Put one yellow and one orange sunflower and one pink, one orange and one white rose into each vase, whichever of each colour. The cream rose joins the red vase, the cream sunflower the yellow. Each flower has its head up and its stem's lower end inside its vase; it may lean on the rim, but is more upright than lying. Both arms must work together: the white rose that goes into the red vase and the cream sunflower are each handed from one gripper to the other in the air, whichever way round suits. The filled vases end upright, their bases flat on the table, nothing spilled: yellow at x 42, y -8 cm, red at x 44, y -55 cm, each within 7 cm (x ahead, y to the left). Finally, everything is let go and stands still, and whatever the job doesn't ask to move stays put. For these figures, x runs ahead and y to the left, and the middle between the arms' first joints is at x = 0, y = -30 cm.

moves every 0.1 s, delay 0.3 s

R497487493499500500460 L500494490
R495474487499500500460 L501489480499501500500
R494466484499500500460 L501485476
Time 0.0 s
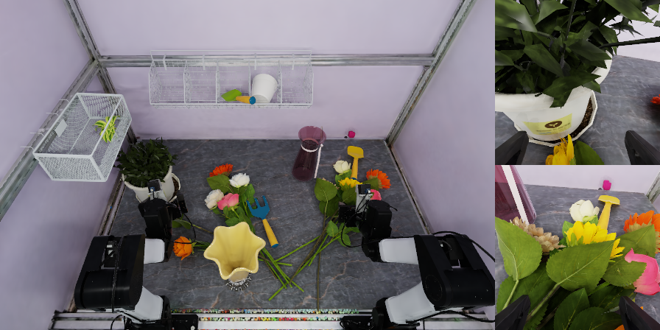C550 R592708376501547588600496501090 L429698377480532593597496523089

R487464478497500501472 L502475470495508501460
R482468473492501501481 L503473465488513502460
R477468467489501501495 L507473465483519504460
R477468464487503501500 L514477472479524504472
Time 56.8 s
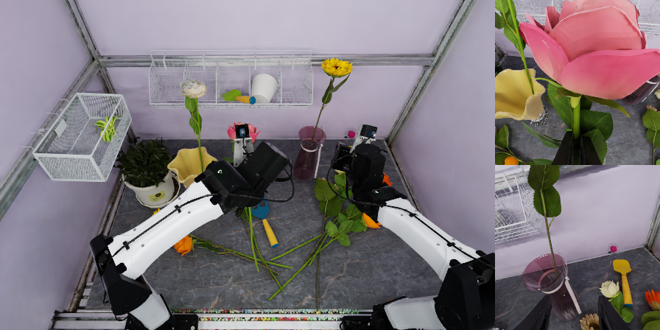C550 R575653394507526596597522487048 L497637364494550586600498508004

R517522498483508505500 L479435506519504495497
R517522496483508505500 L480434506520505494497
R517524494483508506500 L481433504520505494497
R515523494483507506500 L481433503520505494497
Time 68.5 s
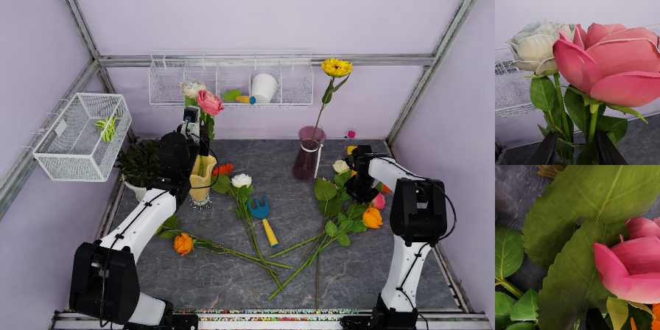C550 R602719385515598510562498421023 L465635400516499599598515484034

R500496501
R500496502
R500496501
R500496501
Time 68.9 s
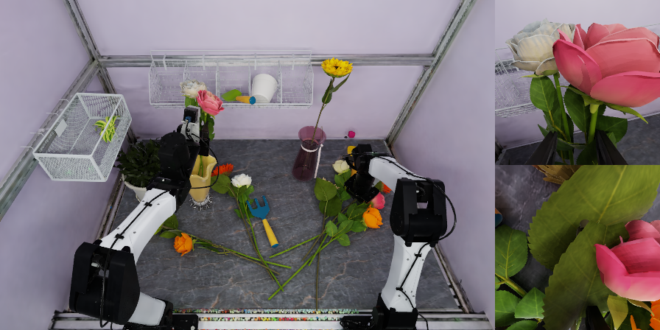C550 R602718385515598510562499421023 L465635400516499599598515484034

R500497501
R500498501
hold
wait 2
R500501500500500500478
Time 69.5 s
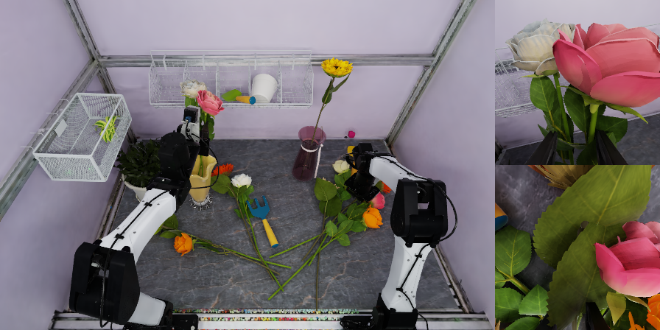C550 R602717386516598511562499421023 L465635400516499599598515484034

R500501500500500500478
R500501500500500500492
hold
hold
hold
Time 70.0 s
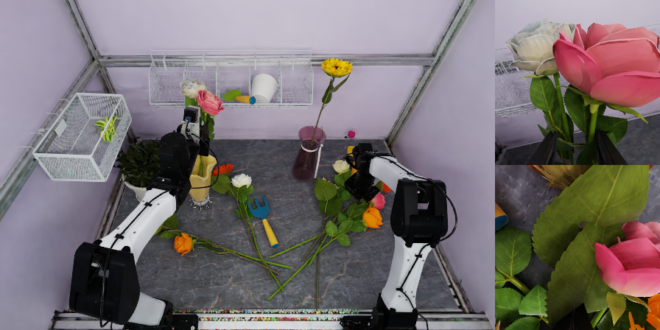C550 R602717386516598511562499421003 L465635400516499599598515484034

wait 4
R499486500503499498499 L510500495500500500514
R498471501506498495499 L520500491500500500514
R497464501507498494499 L523500489500500500508
R496459501509497494499 L512499480
R496460499509497494499 L499497472
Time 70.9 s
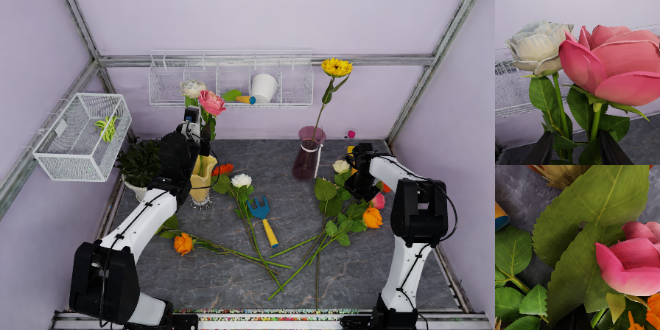C550 R601716386516598513562500421002 L467635400516499599598515484044

R497466499507497494499 L493495470501497500500
R496465499508496494499 L493492468
R494464499508496494499 L494497468
R495467500508496494499 L495504471
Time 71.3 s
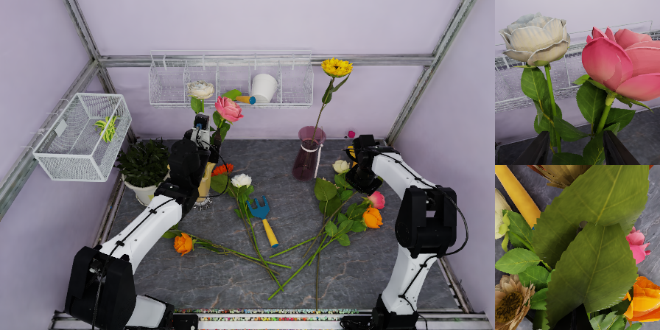C550 R599702387520595524564506424002 L472636394517500598597515483048

R494463501509495494499 L495505470497499501500
R494460503510494494499 L495505469497499501500
R495464504509494494499 L495506472497499501500
R493459505511493494499 L494506470497499501500
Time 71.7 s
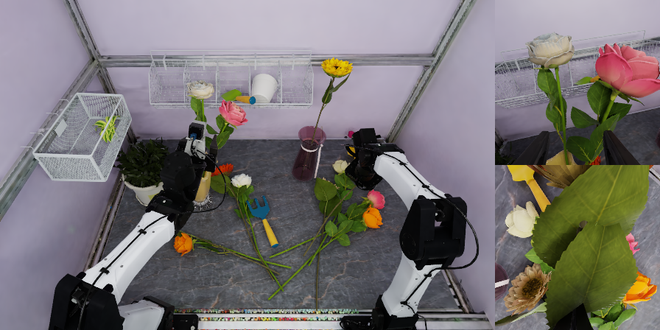C550 R597691387524591534567510427002 L470633384516497599598515484048

R493455507513492494499 L494508470497499502500
R493458507512493495499 L495509472496499502500
R492454509514493495499 L494508471497499502500
R491452511515492495499 L494509470496499501500
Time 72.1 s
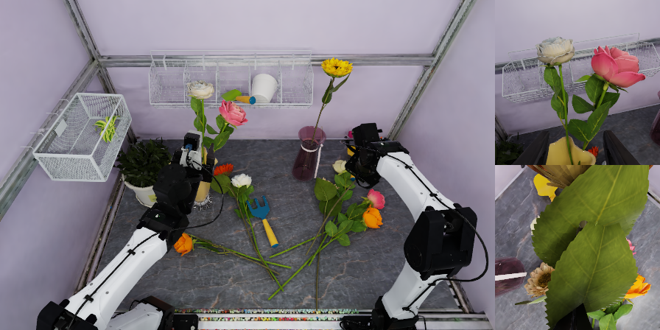C550 R594681387525586543572513432002 L469633374516496599598515484048

R491458511514493495499 L494511473496499502500
R491454512515492495499 L496513472494498500500
R490451512516492495499 L497517472493497499500
R491455512515493495499 L498520475492497498500
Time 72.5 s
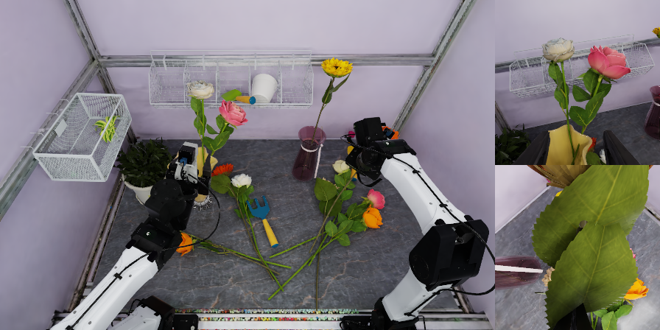C550 R591669388525580554577518439002 L468632364517496598598515484048

R490451512517492495499 L495525476490495496500
R489449512517492495499 L493530477487492493500
R491453512516493496499 L493530480487492493500
R489449512517492496499 L489534482486489492500
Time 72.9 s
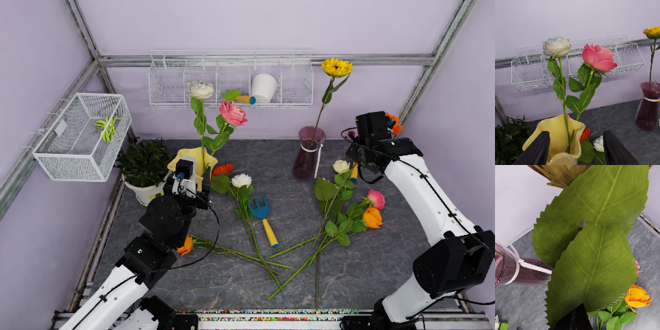C550 R588658389523572565582522447002 L469633355517497598598512483048

R489448512518492495499 L485538483485487491500
R490452511516493496499 L486536486486488492500
R488449511518492496499 L483538488485486491500
R488446511519492496499 L479539490484484491500
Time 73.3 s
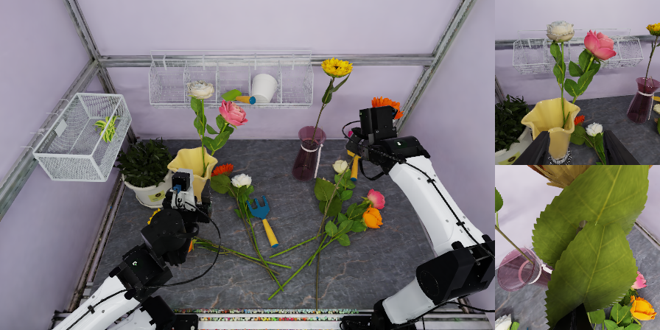C550 R585647390520563575586525456002 L469638348513505599599502487048

R489451510517492496499 L481534492486486492500
R488446510518492496499 L480534494486485492500
R487443510519491496499 L479533495486484491500
R487450509517492497499 L482527495488486492500
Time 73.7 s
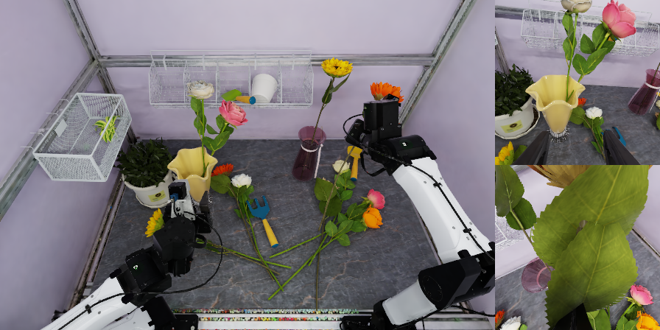C550 R581636392517553583590526465002 L466648344504517598600491497048

R486447508519491497499 L481526497487485492500
R484445508519490497499 L479526498487483492500
R485449508518490498499 L480522498489484493500
R484444508519489498499 L480525499488484493500
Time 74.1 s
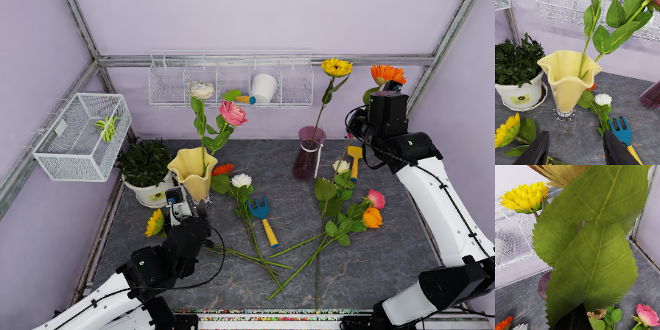C550 R579625393513542590593526474002 L463658343494530595598484511048

R482444508520489497499 L479526499487483492500
R483451507517490497499 L482520500489485493500
R482450508518489497499 L485523500488485493500
R481450510518489496499 L486525499487485492500
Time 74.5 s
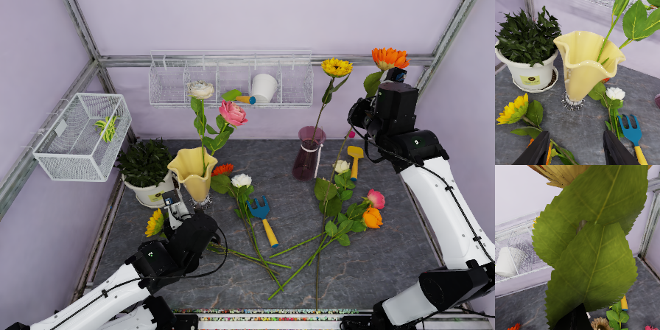C550 R576613395508530595595526484002 L459665344483541589594480527048

R482458511516490497499 L487520499489486493500
R480458513517489496499 L488521499488485493500
R478457513517488495499 L489523500487484493500
R480463512515490496499 L489519499488486494500
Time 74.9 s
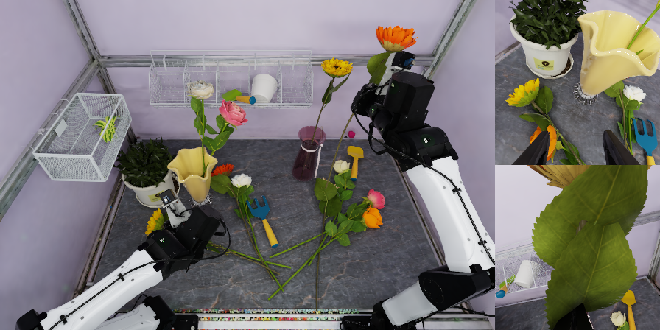C550 R573599394501516599597526495002 L455673346473553580587479544048

R480458511517489496499 L490522498487485494472
R479456510518488495499 L491523498486483493472
R481462510516490496499 L493518498488486495485
R479462510517489495499 L494520496487485494500
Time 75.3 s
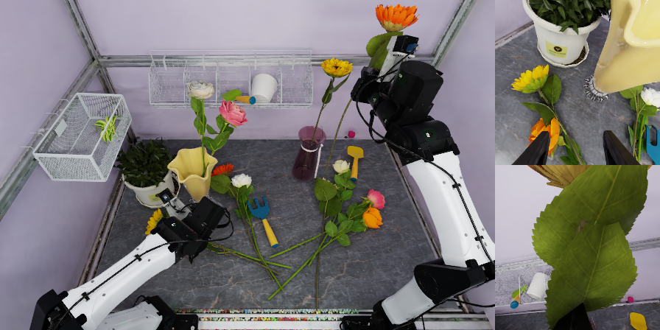C550 R570589396494504600597523505002 L453680347466563570579479558041

R478461511518488495499 L495522495485483493500
R474464515519487494499 L498526497483479493500
R473470517518487494499 L500529496481478492500
R473485519515488494499 L503528492481478492500
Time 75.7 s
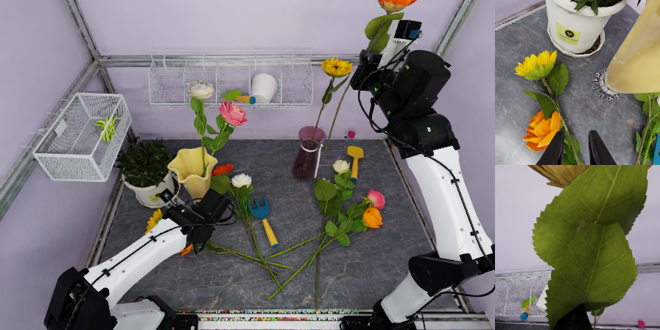C550 R565578397486491599597519516002 L453686349461572558569481570021

R476495520512490495499 L503524489483479493500
R480499517510491496499 L502518487485483494500
R484503515508494497499 L500515485487486496500
R487507515506495497499 L498511485488488497500
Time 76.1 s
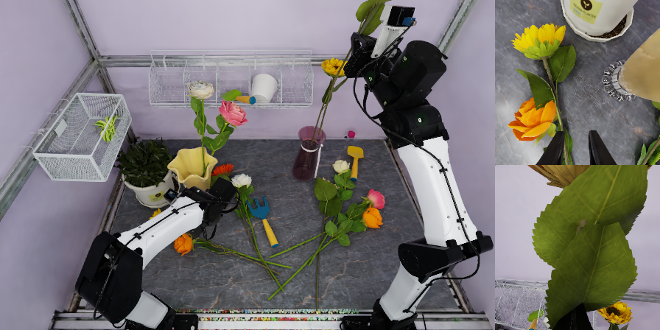C550 R559571401475479595595512528002 L456695352459583539553487584021

R489510516505496498499 L497510486489489499500
R491509515504497498499 L496509486489490499500
R492508513504497498499 L496508486489491500500
R493508512504498498499 L495507486490492500500
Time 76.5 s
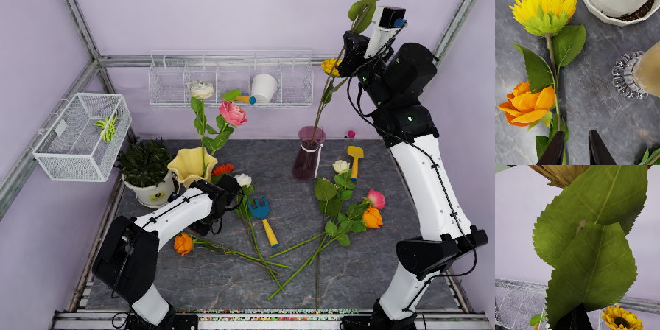C550 R556572404470476592594510533002 L459700352461588527542491590021

R493510513503498498499 L496507487490492500500
R493508511503498498499 L494505487490493501500
R495502509504498499499 L492502488491495502500
R496501508504498499499 L491500487492496503500
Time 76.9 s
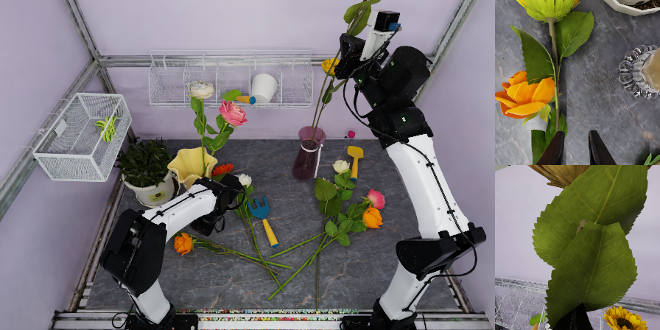C550 R555575406469476592594509534002 L461703352462590521536493593021

R496502508504498498499 L490499487493497503500
R495503508503498498499 L490499487493497503500
R495503508503498498499 L490499487493497503500
R495504508502498498499 L491499488494498503500
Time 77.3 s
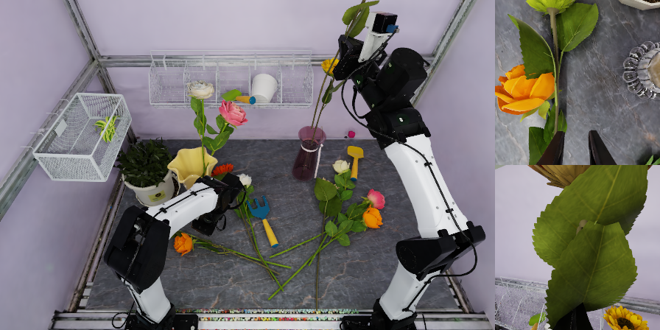C550 R554575406469475592594509534002 L462704352463591518534495594021

R496505507 L493499490495499503500
R498504504 L495500493496499502500
L497500496497500502500
R502499500 L498500498
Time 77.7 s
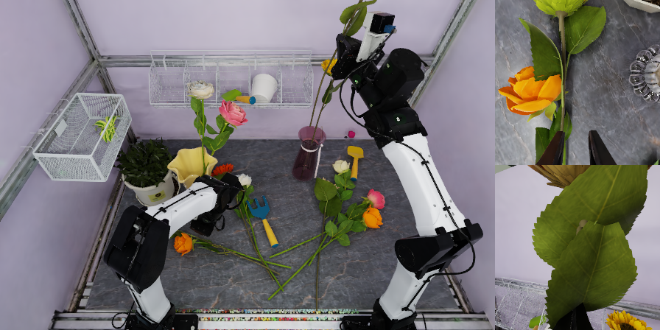C550 R553575407467473591593507536002 L460704350462591515532498595021

R503498499
R502499500
hold
hold
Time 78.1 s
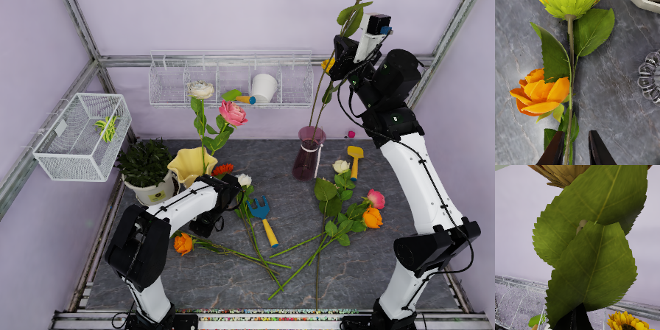C550 R552576408466473590593506537002 L459704348460591511531502595021

hold
R498513503498500499499
R496526507497500498499
R495539510496500496499
R496536507497500496499
R498524501501500497499
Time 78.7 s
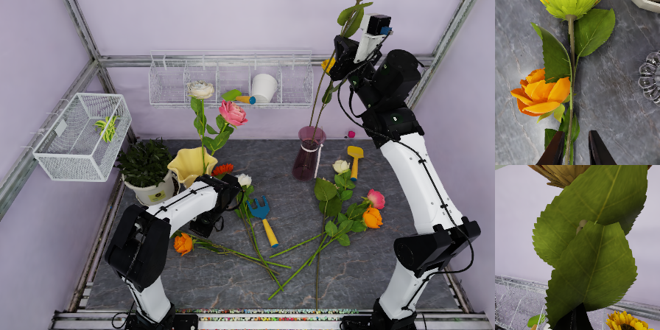C550 R552579409466475591593506536002 L459704348460591511531502595021

R500514496503500498499
R500511495504499499499 L502501498499502494506
R500512497504499499499 L504503495497504488506
R500514499503498498499 L506504492495507483500
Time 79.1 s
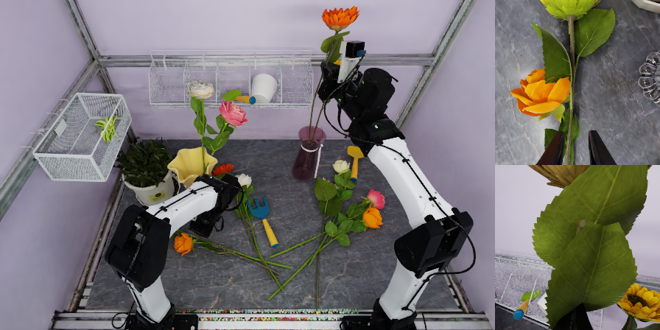C550 R550599417466488593593505535002 L459704348460591511531502595021

R501517501502499498499 L508503490494508480500
R500519503502498498499 L509502493496507485500
R499524505501498497499 L509502496497506490500
R498525507500498497499 L508511497499504494500
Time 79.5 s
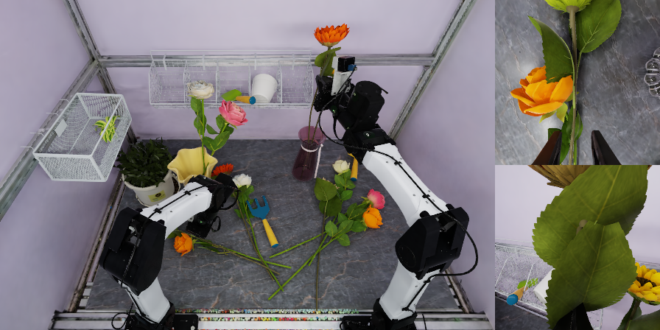C550 R549610419464491593593503536002 L459705347468594509533502594026

R497525508499498497499 L505517498499503496500
R497525509499498498499 L504520498500502497500
R497519506 L504514501501501497500
R498516505500498498499 L504514502
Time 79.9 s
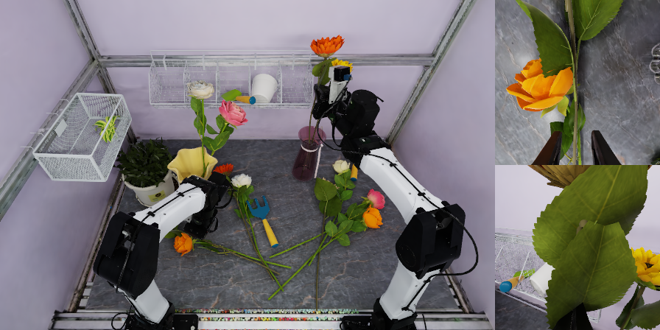C550 R549618420463494593593501537002 L460706346477597507537502593026

R498512504 L503514502
R498511504500499498499 L503515500
R498513504 L502514500
R498513504 L502513500
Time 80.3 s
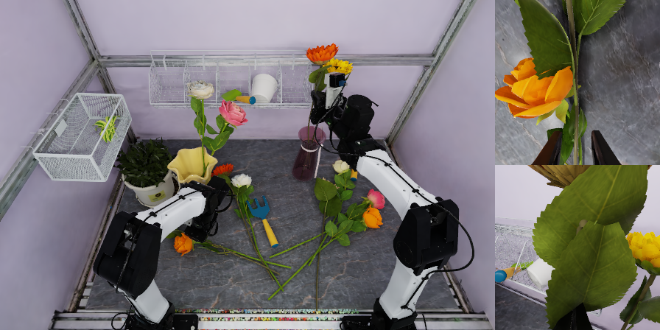C550 R549625422461496592592500539002 L460710346478597508538501592026

R498514504499499499499 L502512499
R498513504 L502513499
R498513504499499499499 L502512499
R498510503 L502510499
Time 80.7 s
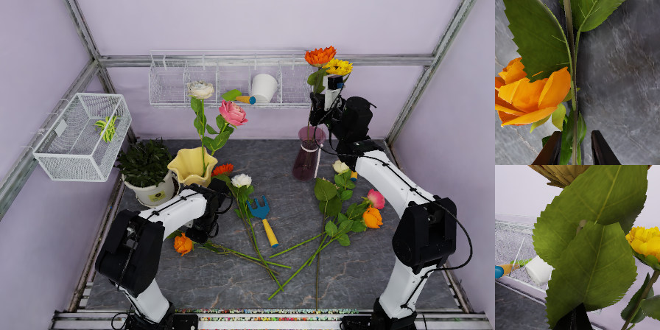C550 R549627423461497592592499539002 L461713346478597508538500592026

R499507502 L502508499
R499505501 L502506498
R499504501 L501506498
R499504501 L501506497
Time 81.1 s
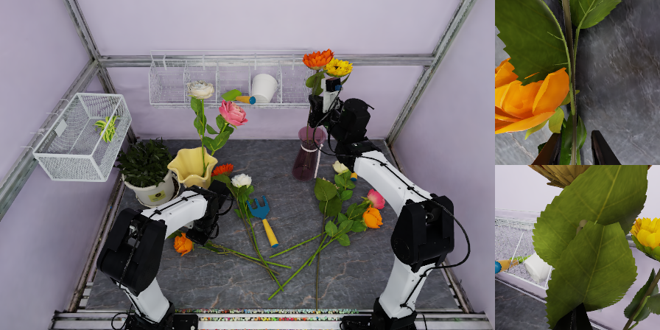C550 R548630424461498592592499539002 L461714346479597509538500592026

R499504501 L501506497
R499504501 L501505497
R500503501 L501502499
hold
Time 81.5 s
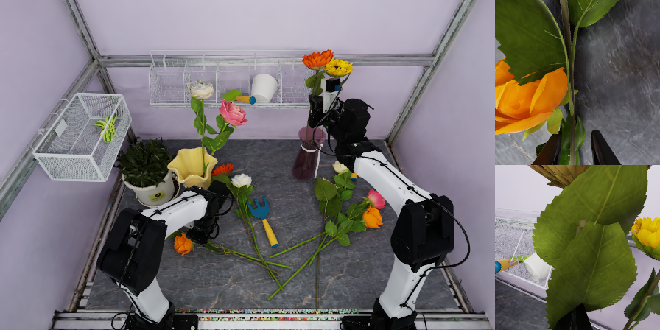C550 R548630424460498592592499540002 L461715346479597509538500592026

hold
hold
R499505501499499499499 L499500500500500500474
R499510502 L499500500500500500474
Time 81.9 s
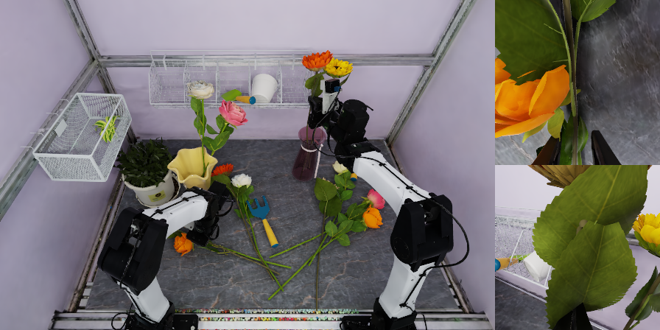C550 R548631424460499592592499540002 L461716345480598508539501592026

R498513503498499498499 L499500500500500500491
R498514504
R498511503
R499509502499499498499
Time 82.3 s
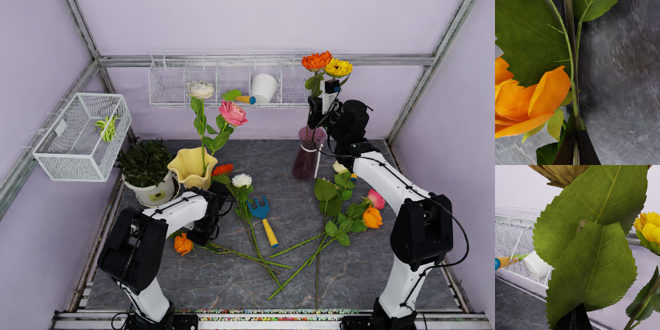C550 R548632425460499591591498540002 L461716345480598508539501592002

R499508502
R499508502
R499506502
R499503501
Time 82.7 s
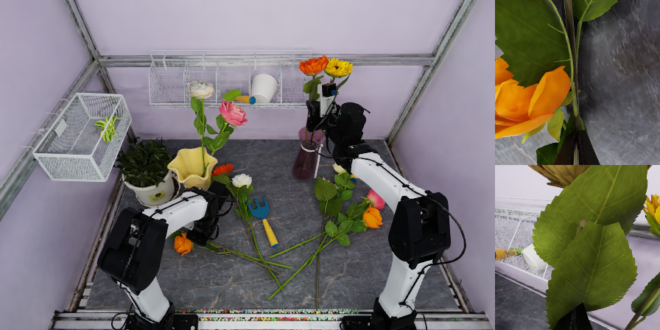C550 R548636426459501591591498541002 L461716345480598508539501592002

hold
hold
hold
R500499500500500500525 L499485499502499505499
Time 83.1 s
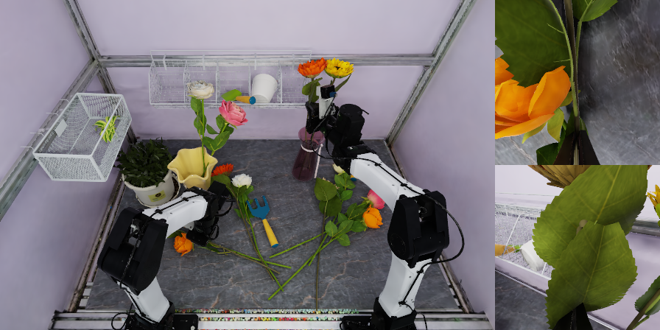C550 R547638426459502591591497541002 L461716345480598508539501592001

R500499500500500500525 L499470497503499510499
R500499500500500500517 L498455496505498515499
L498457499507498513499
R494500494499500500522 L496454495507496514499
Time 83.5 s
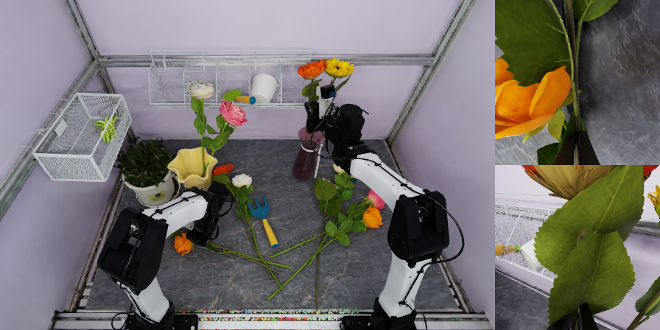C550 R547638426459502591591497541017 L461715345479597507538502592001

R488500488499500500522 L494454489506495515499
R484500484499500500512 L497448488507494517499
R485496483 L497455490506495514499
R494487476 L493454488508495515499
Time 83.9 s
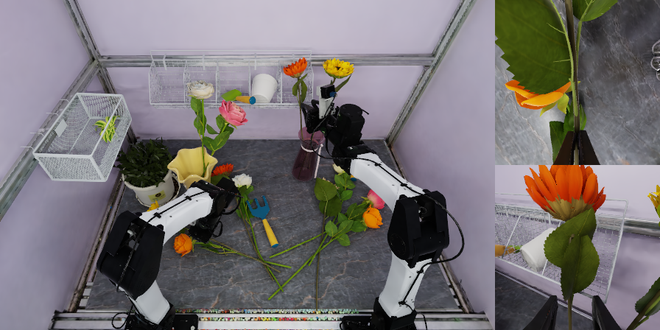C550 R547638426458502591591497542041 L462705344468594510537502593001

R506480470504502501500 L491452486508496516499
R511477468504503501500 L492452486509498516499
R513475465505502502500 L486464492513504511499
R515477462505502502500 L477479496517510507499
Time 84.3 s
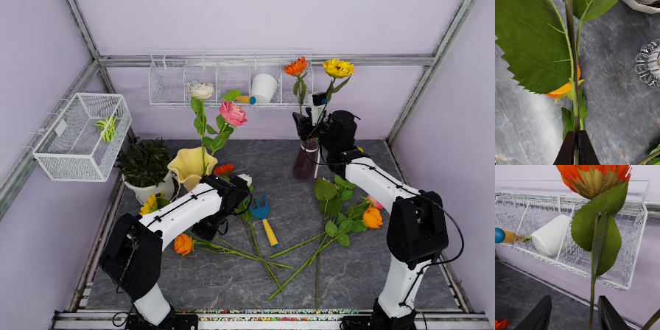C550 R543644422457507590590498544048 L463694342457589514534502594001

R517483458504501501500 L472490500519515503499
R518483457504501501500 L477495508521520500499
R518483457504501501500 L483493516522522499499
R519484457504501501500 L486491520523523499499
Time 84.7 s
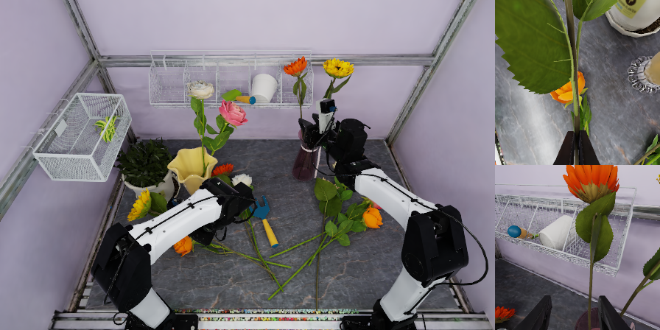C550 R546642412457506590590498543048 L459687338451584525539496592001

R521490460500503501500 L490483522524524499499
R522495462497504502500 L492478523524524500500
R522507468491506502500 L495466523524523501500
R523520474485508502500 L498458523524523502500
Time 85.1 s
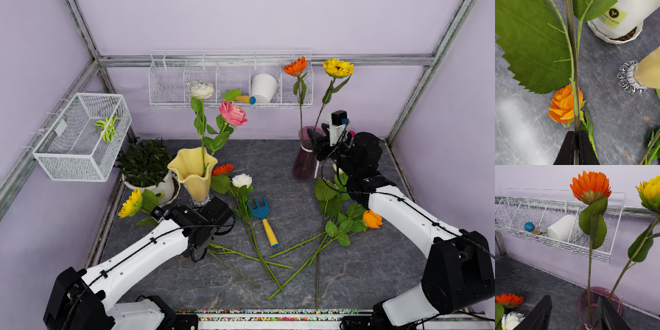C550 R551640399458504591591497542048 L451689337461579547555479581001

R522529483480510503500 L503450521523522503500
R521534488477512503500 L506446518522521504500
R519531490479511503500 L509452515518518504500
R518527491481511503500 L509450514516515505500
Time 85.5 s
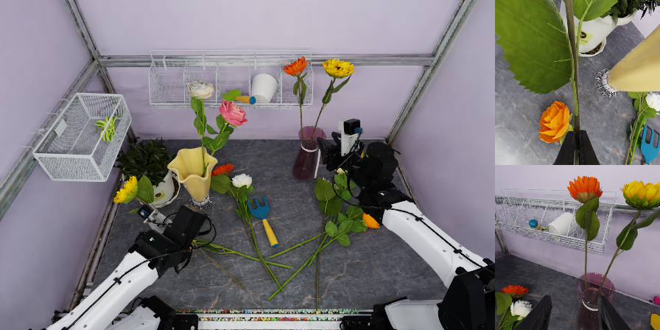C550 R556640389461508592592500539048 L446682340474567569569463563001

R517520491484510503500 L510445514516513505500
R517516492485510503500 L511436514518512503500
R514507493489509503500 L509441512518509501500
R514505494489509503500 L509441510517508501500
